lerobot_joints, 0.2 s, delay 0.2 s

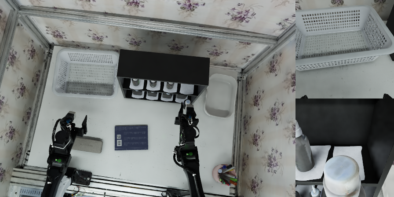R joints 16 81 54 12 10 2, 438 -201 272, 97 11 -22, 11 -99 1, 35. L joints 0 43 30 -11 1 0, 297 301 195, 91 0 -42, 0 -100 0, 74. Camera 157 -62 1481, 22 4 -97, 20 -98 1
{"right_j1.pos": 15.7, "right_j2.pos": 80.7, "right_j3.pos": 54.3, "right_j4.pos": 12.5, "right_j5.pos": 10.1, "right_j6.pos": 1.8, "right_grip.pos": 36, "left_j1.pos": 0.1, "left_j2.pos": 43.4, "left_j3.pos": 29.5, "left_j4.pos": -11.3, "left_j5.pos": 0.9, "left_j6.pos": -0.4, "left_grip.pos": 78}

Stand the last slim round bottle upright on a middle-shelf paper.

{"right_j1.pos": 15.7, "right_j2.pos": 83.2, "right_j3.pos": 56.5, "right_j4.pos": 13.0, "right_j5.pos": 10.9, "right_j6.pos": 2.5, "right_grip.pos": 32, "left_j1.pos": 0.1, "left_j2.pos": 43.4, "left_j3.pos": 29.5, "left_j4.pos": -11.3, "left_j5.pos": 0.9, "left_j6.pos": -0.4, "left_grip.pos": 78}
